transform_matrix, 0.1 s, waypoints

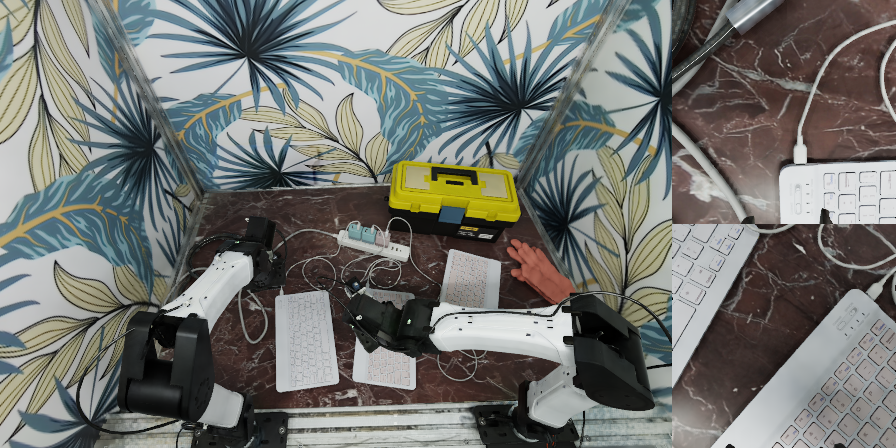R 204 18 95, 49 23 -84, 53 -84 8, 40. L 321 260 94, 31 1 -95, 7 -100 1, 30. Camera -91 76 832, 63 1 -78, -2 -100 -3
right matrix: 0.692 0.532 0.487 0.204 0.489 -0.843 0.226 0.018 0.531 0.082 -0.844 0.095; gripper: 0.040
left matrix: 0.948 0.073 0.309 0.321 0.074 -0.997 0.010 0.260 0.309 0.013 -0.951 0.094; gripper: 0.030

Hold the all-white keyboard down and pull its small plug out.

right matrix: 0.701 0.572 0.426 0.187 0.533 -0.817 0.219 0.045 0.474 0.073 -0.878 0.088
left matrix: 0.973 0.085 0.216 0.312 0.084 -0.996 0.013 0.255 0.217 0.006 -0.976 0.091
